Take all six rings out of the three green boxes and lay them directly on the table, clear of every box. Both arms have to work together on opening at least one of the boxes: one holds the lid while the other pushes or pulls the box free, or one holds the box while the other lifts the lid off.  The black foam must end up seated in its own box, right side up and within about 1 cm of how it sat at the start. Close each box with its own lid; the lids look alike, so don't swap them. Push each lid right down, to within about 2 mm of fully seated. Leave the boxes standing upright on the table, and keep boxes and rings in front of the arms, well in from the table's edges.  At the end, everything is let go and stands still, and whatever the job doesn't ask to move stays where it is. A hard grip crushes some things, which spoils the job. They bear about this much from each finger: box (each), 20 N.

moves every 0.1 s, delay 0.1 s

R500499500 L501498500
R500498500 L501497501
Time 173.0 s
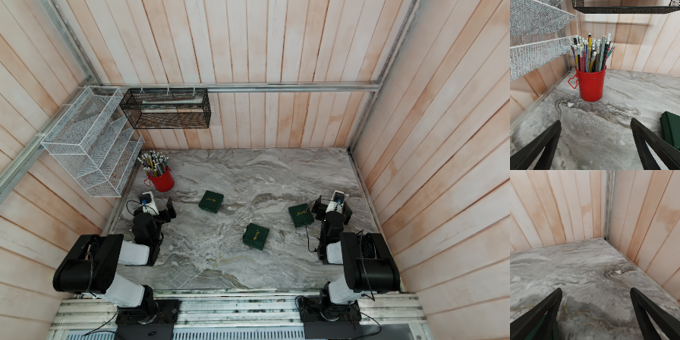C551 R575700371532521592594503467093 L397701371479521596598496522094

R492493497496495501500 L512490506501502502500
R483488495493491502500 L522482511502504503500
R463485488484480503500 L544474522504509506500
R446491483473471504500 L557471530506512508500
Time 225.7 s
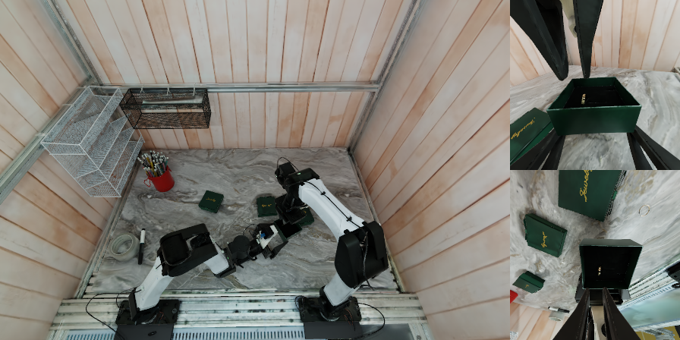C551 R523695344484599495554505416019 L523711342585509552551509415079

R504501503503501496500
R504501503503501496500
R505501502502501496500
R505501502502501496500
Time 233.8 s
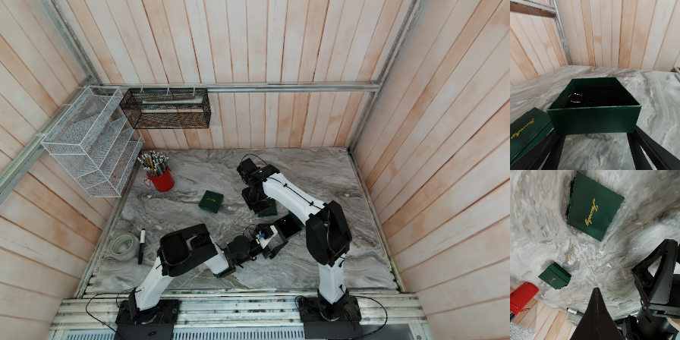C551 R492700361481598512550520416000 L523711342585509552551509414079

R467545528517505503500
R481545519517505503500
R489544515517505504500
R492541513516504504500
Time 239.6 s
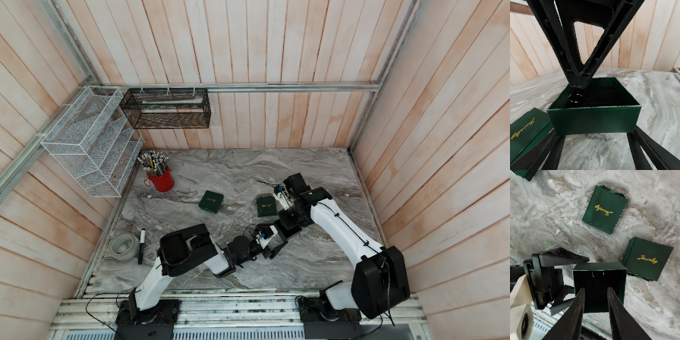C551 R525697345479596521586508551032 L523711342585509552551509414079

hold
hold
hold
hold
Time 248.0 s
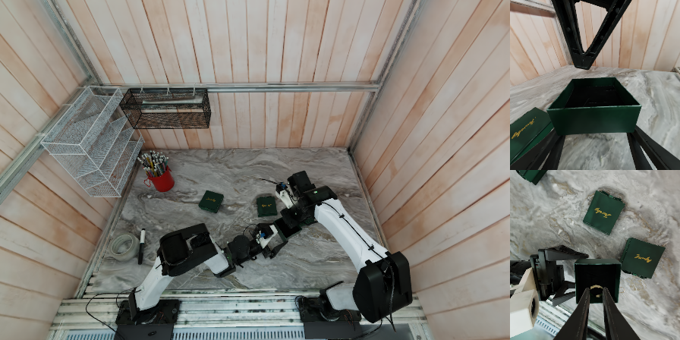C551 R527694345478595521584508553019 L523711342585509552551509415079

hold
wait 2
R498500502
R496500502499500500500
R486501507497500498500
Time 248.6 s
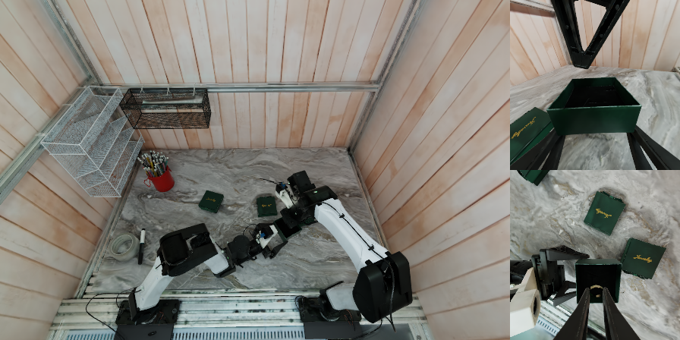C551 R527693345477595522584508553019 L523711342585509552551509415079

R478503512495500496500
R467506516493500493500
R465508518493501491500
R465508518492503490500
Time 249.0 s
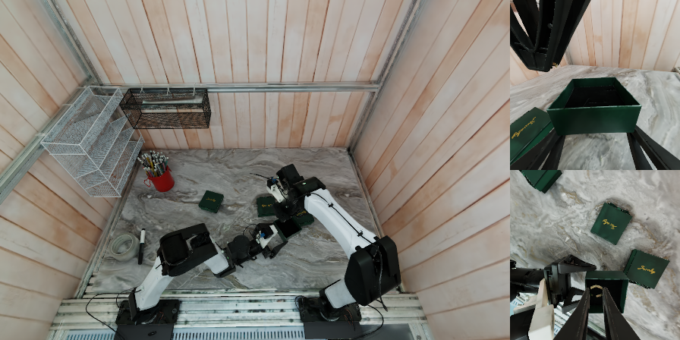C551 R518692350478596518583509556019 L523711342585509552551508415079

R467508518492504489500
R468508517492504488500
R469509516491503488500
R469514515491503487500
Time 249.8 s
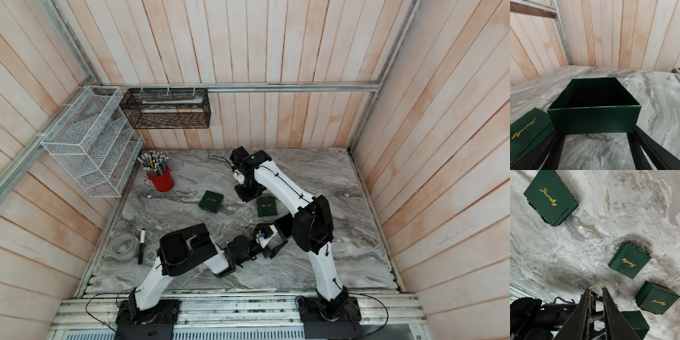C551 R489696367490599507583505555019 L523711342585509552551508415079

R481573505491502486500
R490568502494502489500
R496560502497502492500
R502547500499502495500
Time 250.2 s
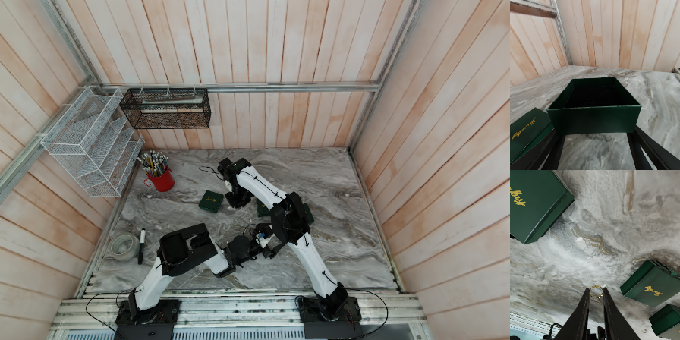C551 R481716369499600498584502555019 L523711342585509552551508415079

R503541500500501496500
R503534499500501496500
R503526499500501496500
R504521498500501496500
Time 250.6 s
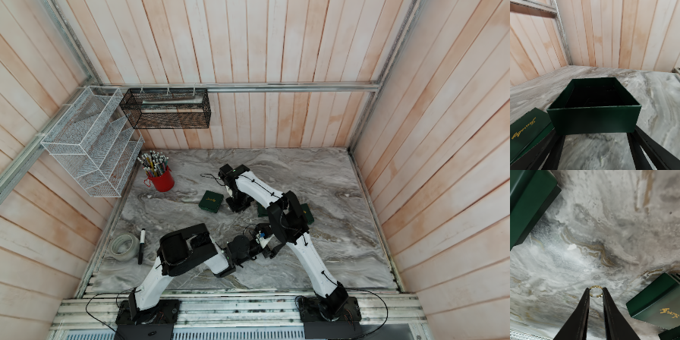C551 R481723370499600498584502554019 L523711342585509552551508415079

R506520496499501495500
R507519495498501494521
R507516495498501495521
R507516495499501495512
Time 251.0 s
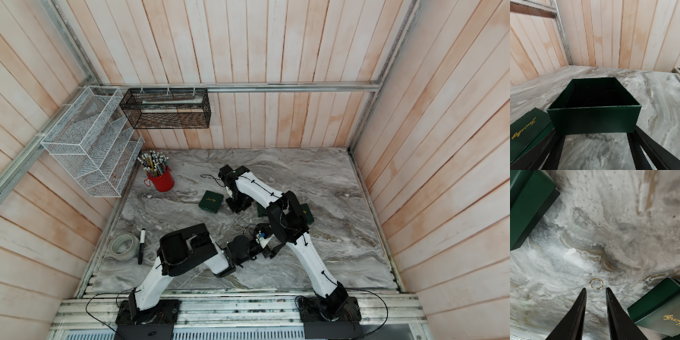C551 R481725370498600499584502554033 L523711342585509552551508415079

R507516495499501495500
R506514496498500495500
R503508498499500497500
R501505498
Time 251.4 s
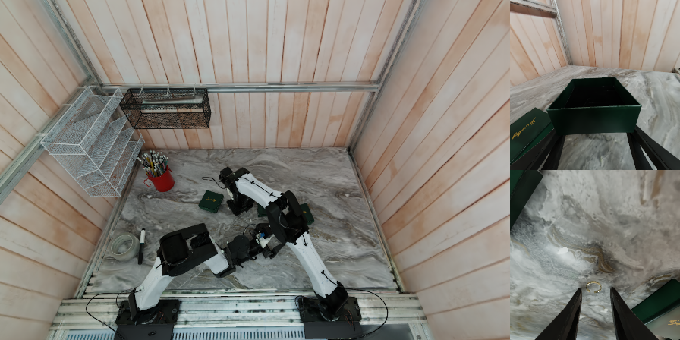C551 R482727369501600498585500553039 L523711342585509552551508415079

R501504498
R500503498
R501503498
R501503498
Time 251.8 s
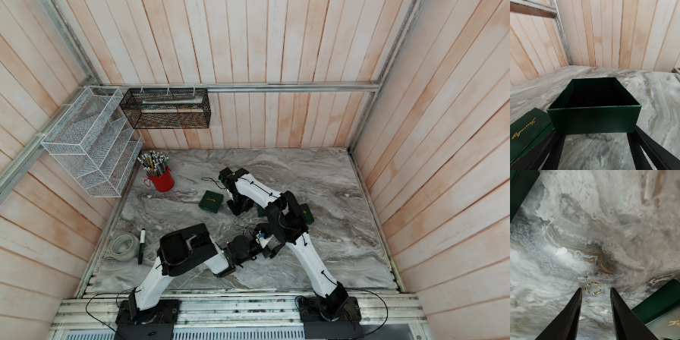C551 R482728369502600499585499553039 L523711342585509552551508415079

R500503499
R500503499
R500503498
R500503499
R500503499
R501503499
R501503499
R501503499
R500500500
R500496501
R500482501
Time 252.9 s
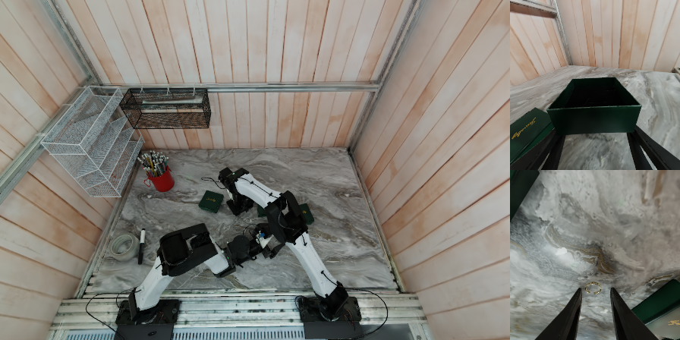C551 R482728369503600498584498553039 L523711342585509552551508415079

R500468501
R501454501
R503441501502502501500
R517447503502509501515
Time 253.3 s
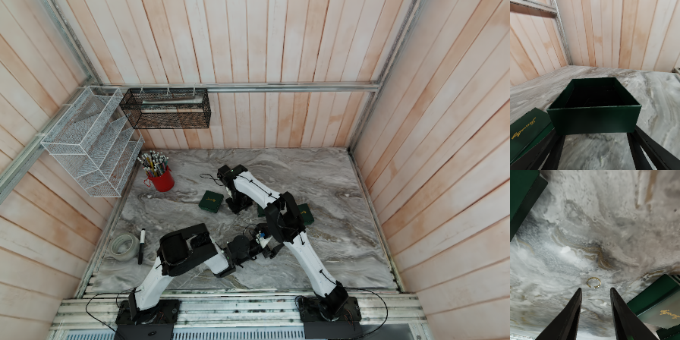C551 R481723370504600497585498553039 L523711342585509552551508415079

R533461503501517500515
R553474506499528499530
R566469517503538501523
R561466526508539504526
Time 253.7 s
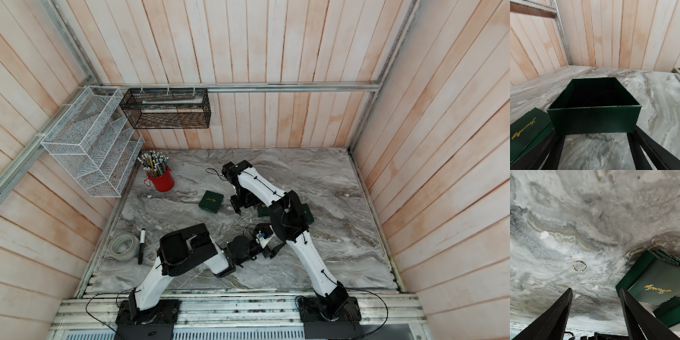C551 R491721369509599490592496539070 L523711342585509552551508415079

R549468528511536505515
R526480522511525506510
R510492515510515505500
R500495509509507505500
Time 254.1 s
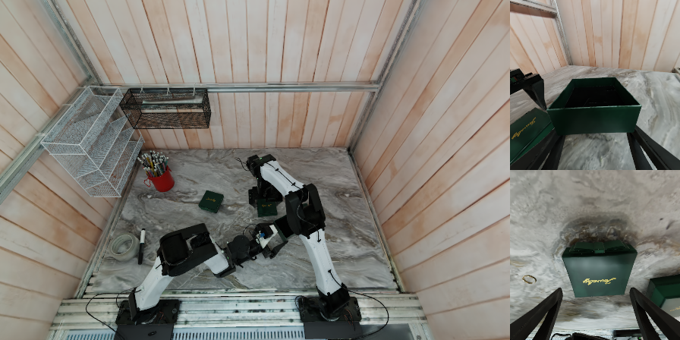C551 R509721374507599489600494506092 L523711342585509552551508415079

R497491509509504505500
R496481512510502505500
R496475512510502505500
R497472511509501505500
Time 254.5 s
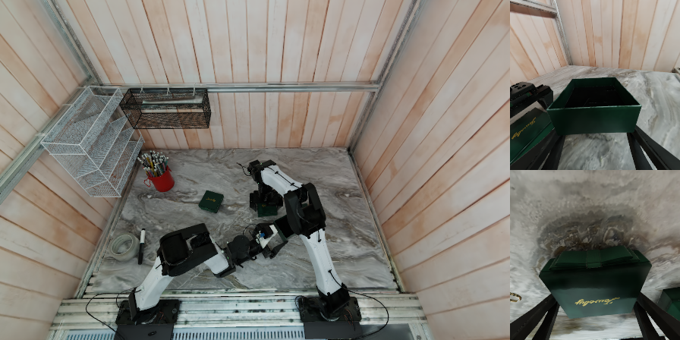C551 R509727374506599489600494502092 L523711342585509552551508415079

R498472509508501504500
R498471508508501504500
R498471508508501504500
R498473508507501504500
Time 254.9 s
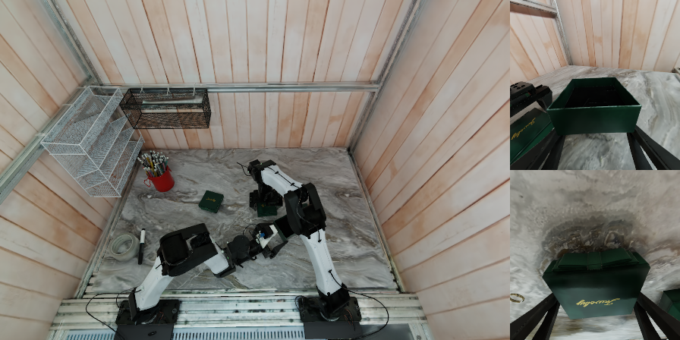C551 R509726374506599491600495501092 L523711342585509552551508415079

R499478506506500503500
R499487504503500502500
R500496501
hold
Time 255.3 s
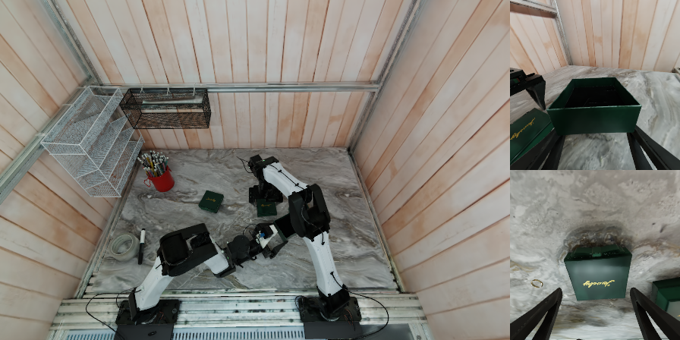C551 R508719376502600497600498501092 L523711342585509552551508415079

R500502500
R500502500
R500502500
R500502500
R500502500
hold
R500502500
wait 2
R500502500
R500503499
R501503499
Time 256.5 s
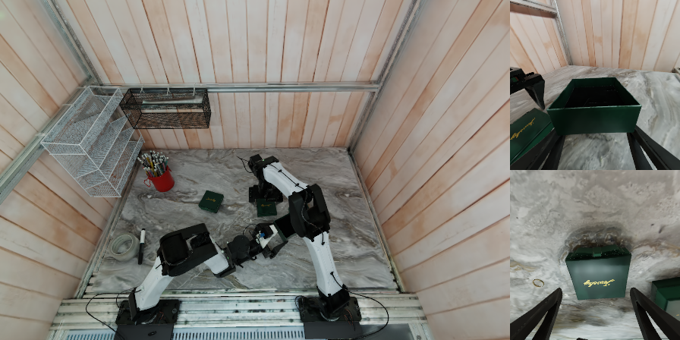C551 R508719376502600497600498501092 L523711342585509552551508415079

R501503499
R501503499500499499500
R501504499500498499500
R502504500500495500500
R503505500500492500500
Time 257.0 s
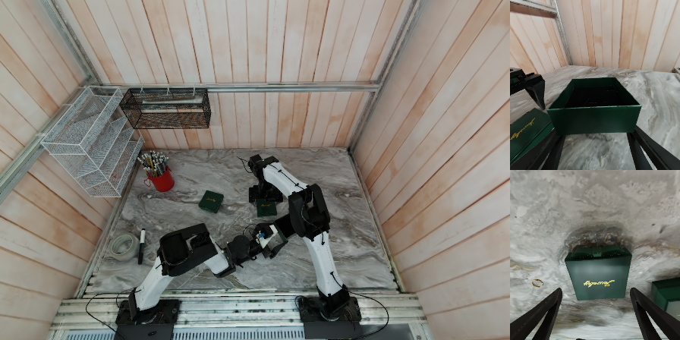C551 R508719376502600497600498502092 L523711342585509552551508415079

R504506500500492500500
R504506500500493500500
R503505500500496500500
R502504500
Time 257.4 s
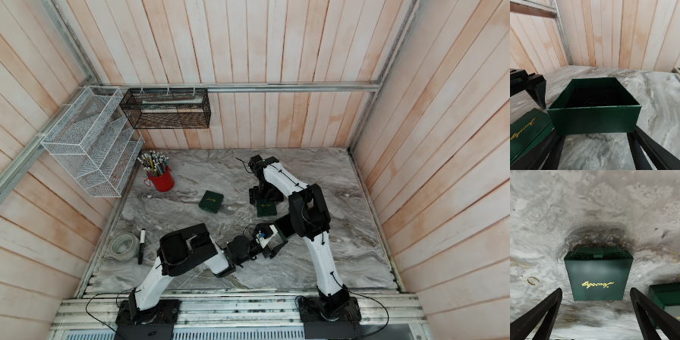C551 R508720376502600497600498509092 L523711342585509552551508415079

R502504500
R502504500
R502502500
hold
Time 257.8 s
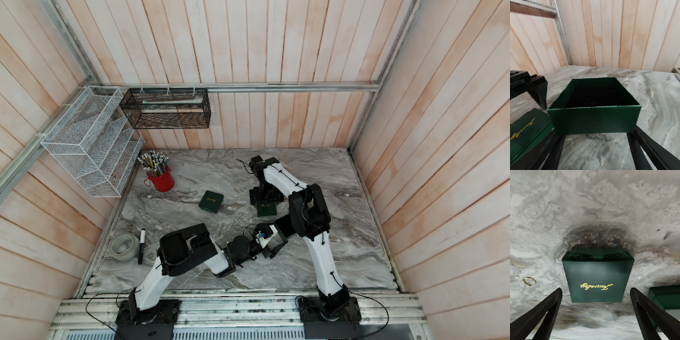C551 R509721376503600496599498510092 L523711342585509552551508415079

hold
hold
hold
hold
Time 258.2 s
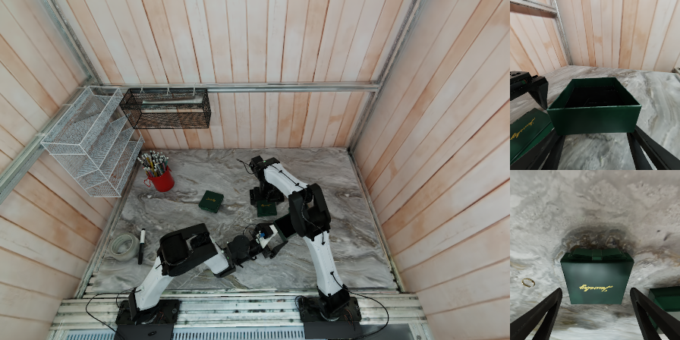C551 R509721376502600497599498510092 L523711342585509552551508415079

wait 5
R500500500
R500501500
R500505501
R500507501
R500508502
R499509502
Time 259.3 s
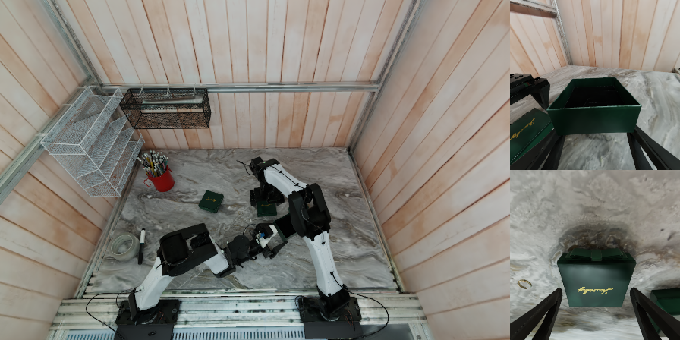C551 R509723376503600496599498510092 L523711342585509552551508415079

R499509503
R499510502
R499509502
R499508502
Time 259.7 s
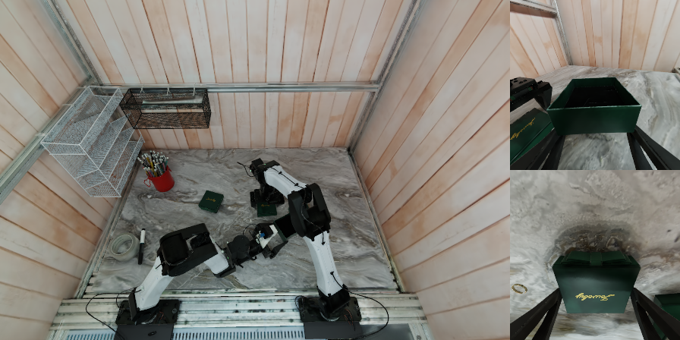C551 R509725376502600497599498510092 L523711342585509552551508415079

R499506502
R500506501
R500505500
R500505500
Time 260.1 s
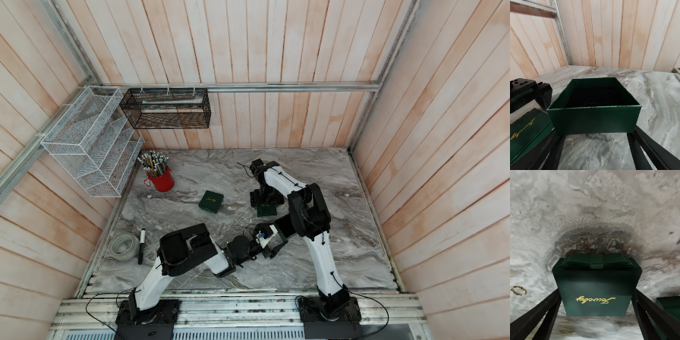C551 R509725376502600497599498510092 L523711342585509552551508415079

R500505500
R500504500
R500504499
R501504499
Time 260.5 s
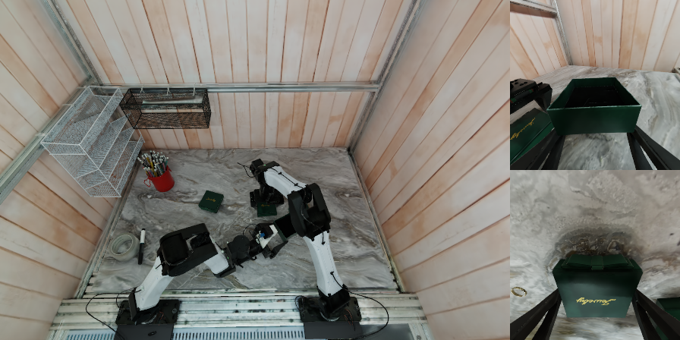C551 R509726376502600498599498510092 L523711342585509552551508415079

R501502500
hold
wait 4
R499500500500500500495
R499500500500500500495
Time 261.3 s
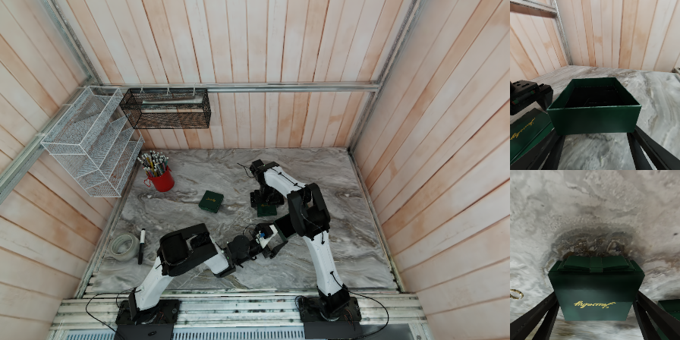C551 R509727376502600497599498510092 L523711342585509552551508415079

R500499500500500500494
R499499500500500500494
R499499500500500500494
hold
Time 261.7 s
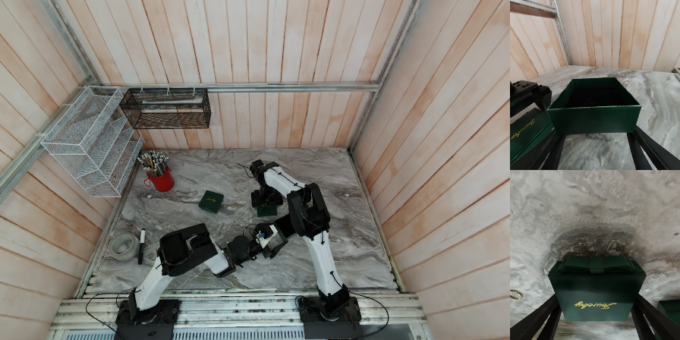C551 R509727376502600497599498510084 L523711342585509552551508415079

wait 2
R499498501
R499496502
R499488502
R499480501
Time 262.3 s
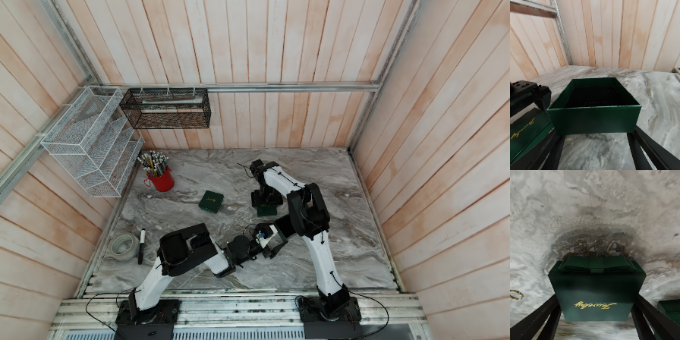C551 R509726377502600497599498510084 L523711342585509552551508415079

R499465500501500501500
R500453499
R501439497503500501500
R502429496504501502500
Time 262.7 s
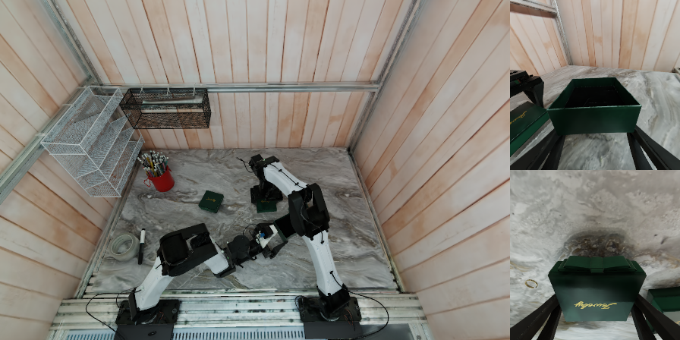C551 R508719378502600497599498510084 L523711342585509552551508415079

R508427486503508502500
R513425479502515502500
R522440465497527502500
R527456456494537502500
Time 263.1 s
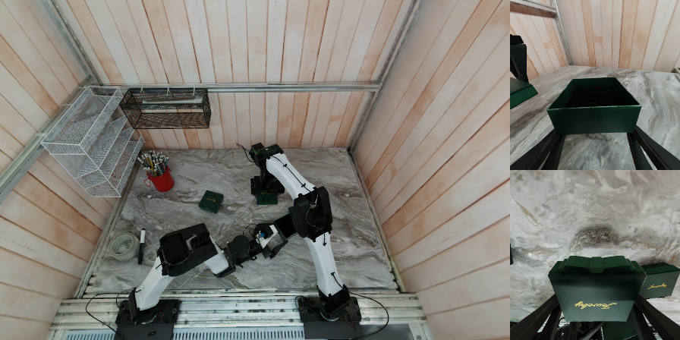C551 R509702376501600499600499503084 L523711342585509552551508415079

R533473449490544503500
R533484448488549503500
R530488452488551504500
R527489454489551505500
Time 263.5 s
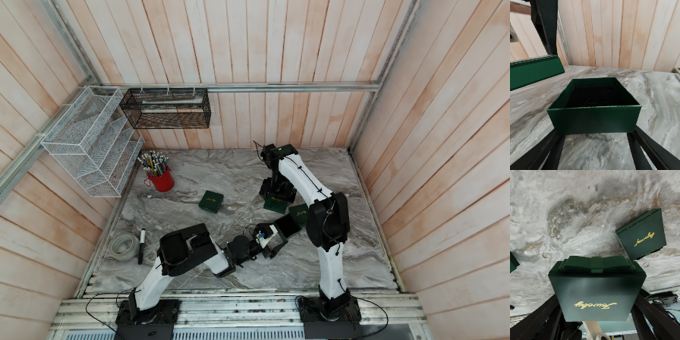C551 R520695362499599489593497463084 L523711342585509552551508415079

R523489458490548506500
R520489462491544506500
R511491475494533504500
R505494484496523503500
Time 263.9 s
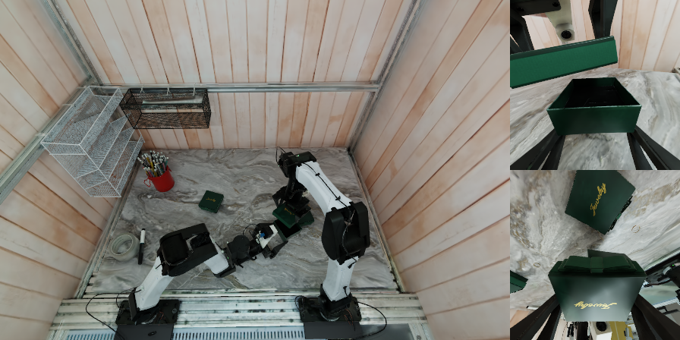C551 R528694349489597479567492426084 L523711342585509552551508415079

R500497492498513502500
R500499494499508501500
R501497495501504501500
R502497496501503501500
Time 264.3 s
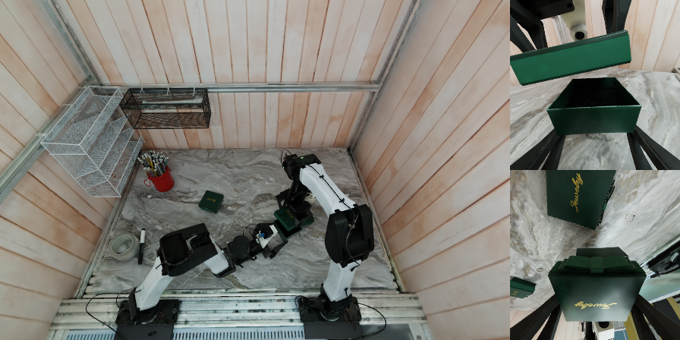C551 R529694347485596477557489419084 L523711342585509552551508415079

R502496496
R502495496
R502495496
R502495496
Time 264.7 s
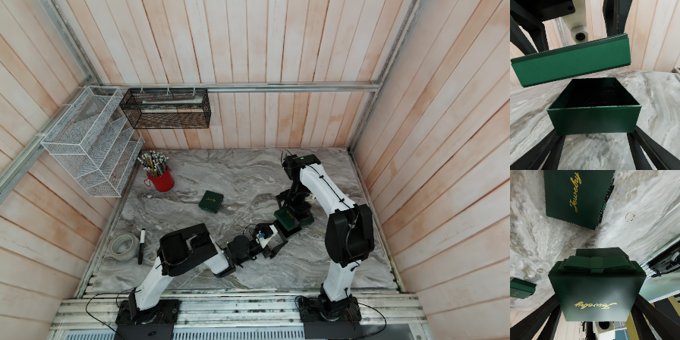C551 R529695347485596477556489418084 L523711342585509552551508415079

R501495497
R501495498
R500497499
hold
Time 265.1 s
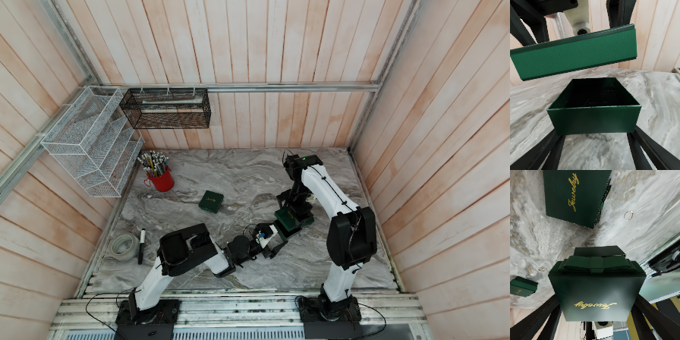C551 R529693346484596478555491417084 L523711342585509552551508415079

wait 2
R501502500
R501503500
R501507501499500501500
R500511502
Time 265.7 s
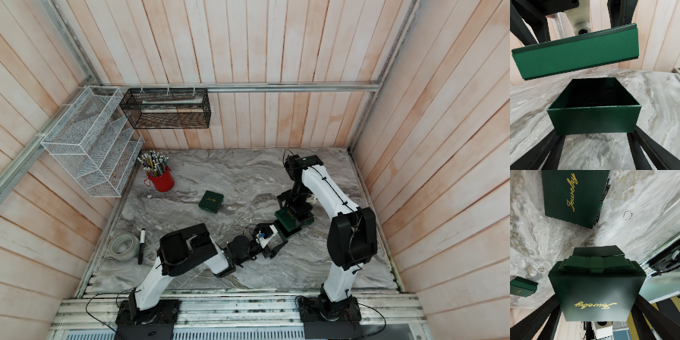C551 R529693346483596478555490417084 L523711342585509552551508415079

R499514502
R498515502
R497513503
R497509504
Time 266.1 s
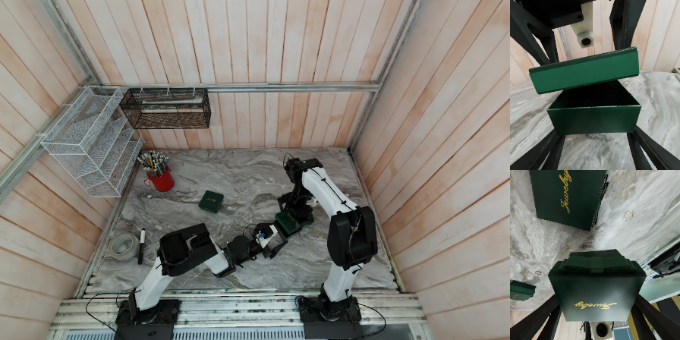C551 R530697345483596477554489417084 L523711342585509552551508415079

R498506504
R498504503
R498503502
R498502501
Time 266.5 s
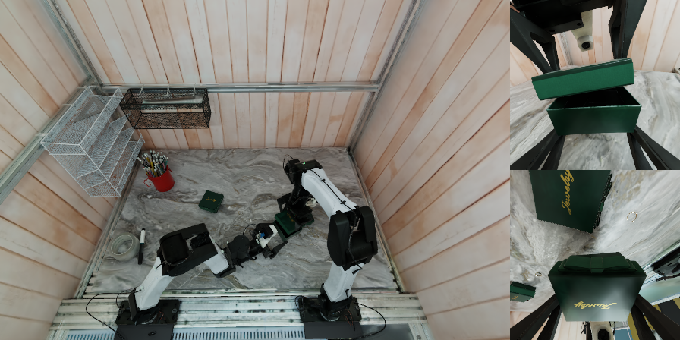C551 R530699346482596478554491417084 L523711342585509552551508415079

R498502499
R498502497
R497502492
R496501489
R495499489
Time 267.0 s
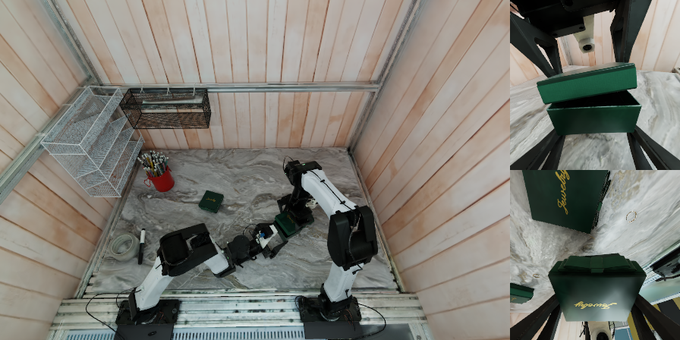C551 R530700345483596477554490416084 L523711342585509552551508415079

R494498488
R495499491
R496500493501499500500
R497503494506500498500
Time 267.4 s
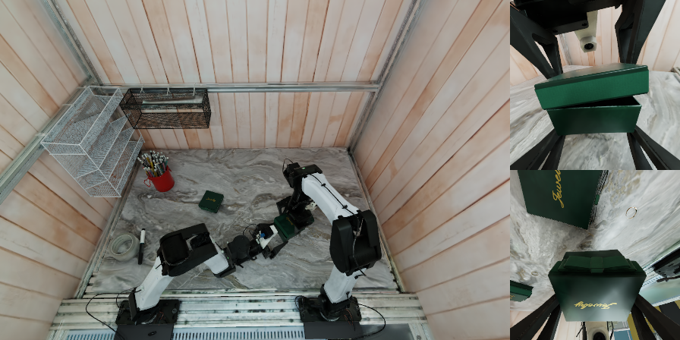C551 R529700343482596479554492416084 L523711342585509551551508414079

R497505494510501497500 L500499501
R496507495513502496500 L500498501
R497507497513502495500 L500498502
R497507500509501496500 L500498502
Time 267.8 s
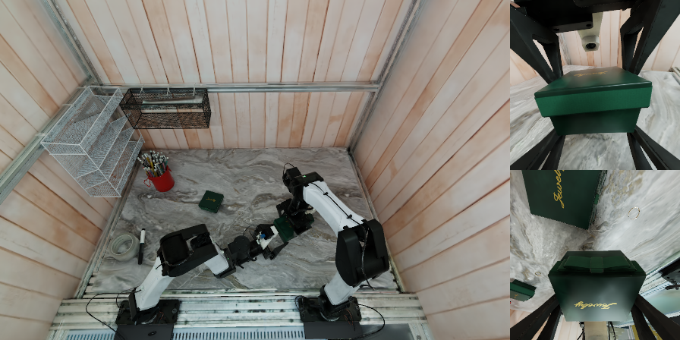C551 R528701342483598490552500415084 L524711341586510551550508414079

R498507501505500497500 L499498502
R498509502 L499498502
R498510503 L500498502
R498509502 L500498501
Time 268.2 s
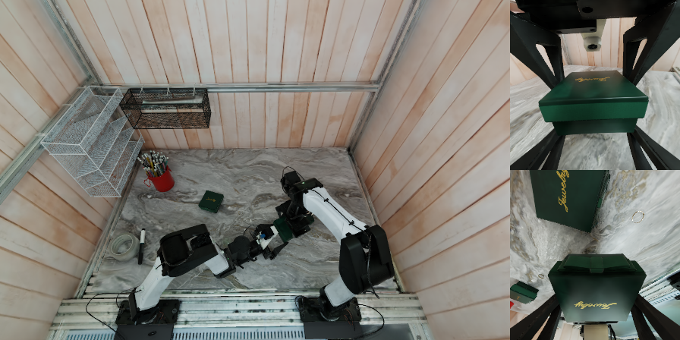C551 R528703342485599496551505414084 L524711341585510551551508414079

R498507502 L500498501
R498506501
R498506500
R498506500
